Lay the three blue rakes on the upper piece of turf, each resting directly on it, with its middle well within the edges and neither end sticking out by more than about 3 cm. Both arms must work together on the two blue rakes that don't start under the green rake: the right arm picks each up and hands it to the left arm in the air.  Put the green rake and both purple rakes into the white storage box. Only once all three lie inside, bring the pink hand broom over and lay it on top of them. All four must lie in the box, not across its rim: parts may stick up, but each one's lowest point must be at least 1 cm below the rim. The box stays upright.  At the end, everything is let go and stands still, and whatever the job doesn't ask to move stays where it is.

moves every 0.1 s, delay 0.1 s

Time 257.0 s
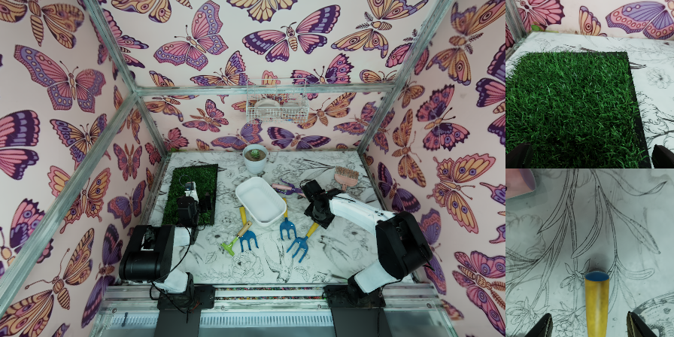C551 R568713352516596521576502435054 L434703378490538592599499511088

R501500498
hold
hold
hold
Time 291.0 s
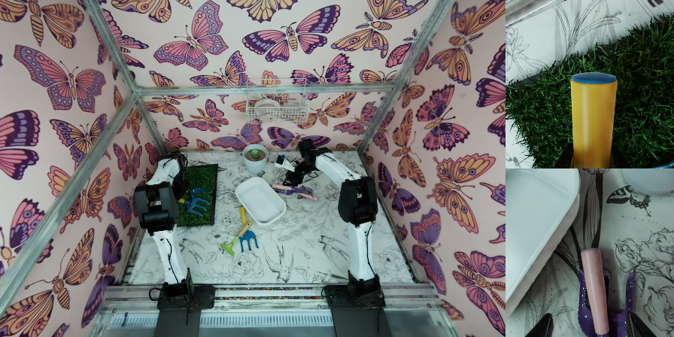C551 R536705399449585513535507593053 L410710374475596489531519593022

R504509496499492492500 L496516483491496503490
R504509493498492493500 L496519482490497502490
R503509492498492493500 L497520481490497502490
R503510494499491493500 L497522480490497502490
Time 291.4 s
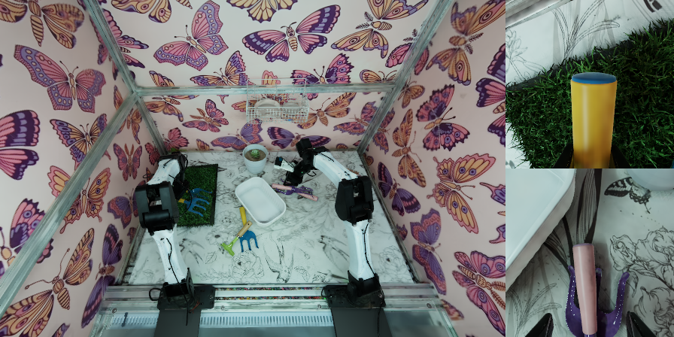C551 R537707400454588513529501596053 L409711375474596490530518594022

R502511494499491493500 L497523479489497501490
R502509493498493494500 L497520480489497501490
R502506492497495496500 L497518480490497501490
R502503491497496497500 L498515480490497501490
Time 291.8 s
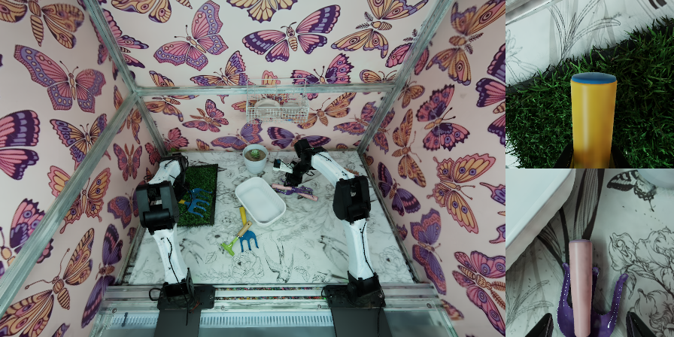C551 R538710401458590512524498597053 L409714374474596489530519594022

R502502491496497498500 L498514480490497501490
R501502491496497498500 L498513480490497501490
R501501491496498498500 L498513480490497501490
R501502492496498498500 L499512480490498501490
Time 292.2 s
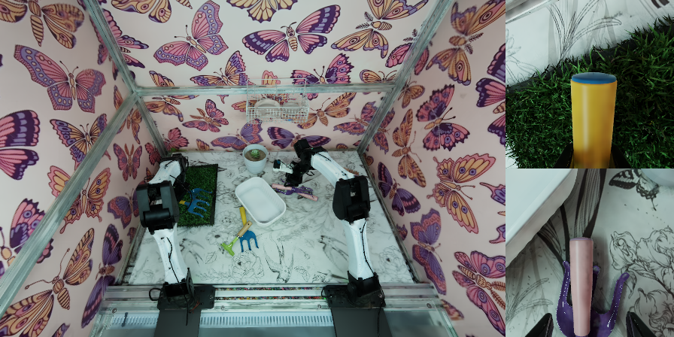C551 R538710401459590512522497597053 L409715374473596488529520594022

R501502493497499499500 L499508484492499501490
R500502496 L499502490495499501490
R500501497 L499499496
L499499498
